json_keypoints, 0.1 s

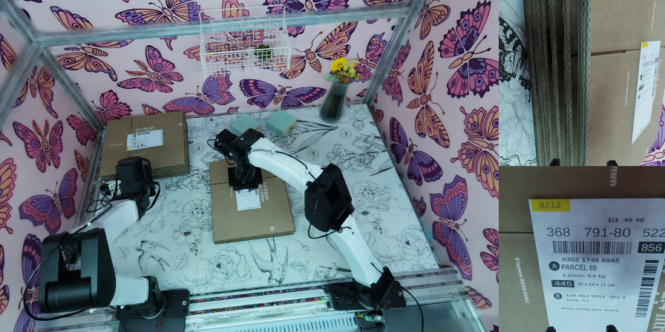R 325 35 83, -2 7 -100, 8 -99 -8, 32. L 386 372 106, 74 27 -62, 62 9 78, 30. Camera -82 12 876, 53 0 -85, -4 -100 -3
{"right": {"points": [328.2, 26.1, 202.4, 323.1, 61.0, 84.8, 327.5, 8.9, 80.8]}, "left": {"points": [298.0, 339.1, 180.7, 401.7, 373.7, 125.4, 370.6, 369.4, 86.8]}}

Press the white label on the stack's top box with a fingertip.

{"right": {"points": [327.8, 25.7, 200.8, 323.4, 60.8, 83.3, 327.3, 9.1, 79.2]}, "left": {"points": [298.6, 339.2, 180.1, 402.5, 373.9, 124.9, 371.2, 369.5, 86.0]}}
